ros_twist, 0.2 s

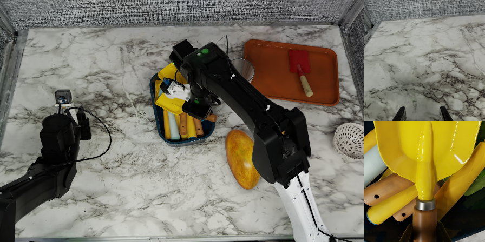R 387 -56 80, -3 -2 -100, 88 -48 -1, 22. L 392 294 104, 89 12 -45, 8 -99 -11, 32. Camera 8 7 881, 41 -1 -91, -3 -100 0

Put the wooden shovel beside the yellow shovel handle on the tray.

right_twist: {linear: {x: 0.022, y: -0.105, z: 0.175}, angular: {x: 0.18, y: -0.31, z: -0.36}}
right_gripper: {position: 0.000}
left_twist: {linear: {x: 0.015, y: -0.204, z: 0.010}, angular: {x: -0.30, y: 0.34, z: 0.21}}
left_gripper: {position: 0.031}
